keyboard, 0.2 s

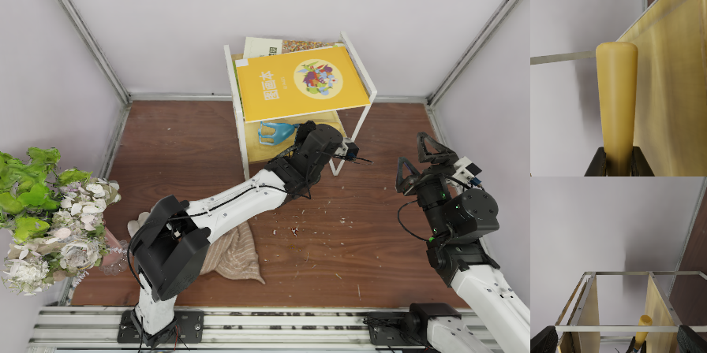R 337 510 344, -12 1 99, 3 100 0, 92. L 119 558 444, 15 36 92, -12 93 -34, 19. Camera 769, 1 88 47, 100 -1 0

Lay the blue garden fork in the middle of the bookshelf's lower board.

R> x1 L> f6 w4 x19
